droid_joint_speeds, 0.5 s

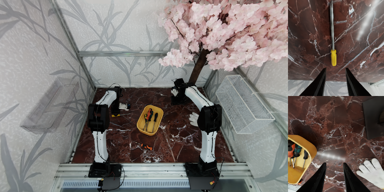R joints 13 123 111 -67 -5 3, 445 -190 122, 15 13 -98, 20 -98 -10, 39. L joints -6 124 100 -69 -9 75, 405 292 64, -4 15 -99, -99 -16 2, 46. Camera -115 59 900, 64 0 -77, 0 -100 0

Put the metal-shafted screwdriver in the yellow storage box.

[0.00, 0.00, 0.00, 0.00, 0.00, 0.00, 0.58, 0.01, 0.05, -0.14, 0.19, -0.02, 0.00, 0.46]
